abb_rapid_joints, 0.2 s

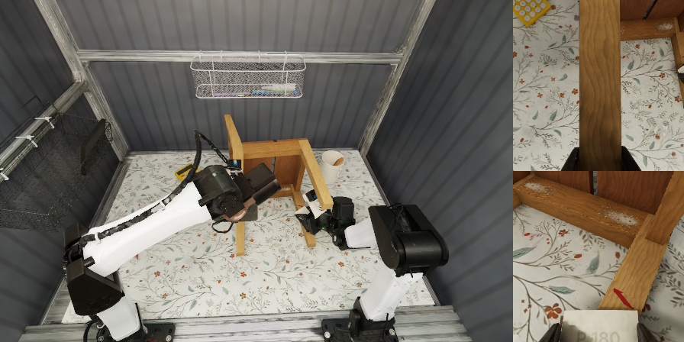R joints 2 101 29 37 -29 -19, 379 -207 42, 70 51 -50, 59 -81 0, 54. L joints -60 99 106 -79 -29 -57, 253 28 262, 55 1 -83, 2 -100 0, 28. Camera -121 -5 805, 68 -3 -73, -2 -100 2
T_ROB_R: MoveAbsJ [2.4,101.1,28.7,37.4,-28.7,-19.2], vmax, fine, tool0;
T_ROB_R: g_MoveTo 54.2;
T_ROB_L: MoveAbsJ [-60.2,99.3,105.8,-78.7,-28.9,-56.5], vmax, fine, tool0;
T_ROB_L: g_MoveTo 27.6;

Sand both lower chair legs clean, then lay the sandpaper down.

T_ROB_R: MoveAbsJ [1.1,96.9,21.8,35.4,-28.4,-20.0], vmax, fine, tool0;
T_ROB_R: g_MoveTo 50.1;
T_ROB_L: MoveAbsJ [-60.1,99.5,105.4,-78.3,-28.6,-56.5], vmax, fine, tool0;
T_ROB_L: g_MoveTo 19.0;
